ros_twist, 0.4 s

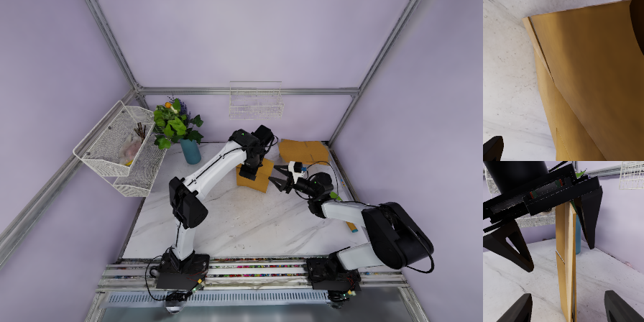R 322 -61 228, 41 91 6, 91 -42 4, 58. L 348 28 230, 33 -13 -93, 87 -34 36, 88. Camera -81 70 798, 63 2 -78, 4 -100 1

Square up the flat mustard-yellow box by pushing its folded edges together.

right_twist: {linear: {x: -0.047, y: -0.021, z: -0.097}, angular: {x: -0.22, y: -0.24, z: 0.00}}
right_gripper: {position: 0.051}
left_twist: {linear: {x: -0.002, y: 0.001, z: -0.014}, angular: {x: 0.02, y: 0.00, z: 0.01}}
left_gripper: {position: 0.088}
